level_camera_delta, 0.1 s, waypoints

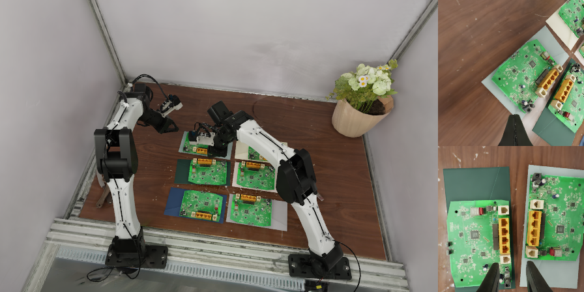R -18 877 529, -38 92 8, 9 -5 99, 29. L -163 866 629, 64 76 12, 55 -34 -77, 2. Camera 959, 1 84 54, 100 -2 0

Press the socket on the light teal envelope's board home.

R458497529505504520501 L530522519480491487501
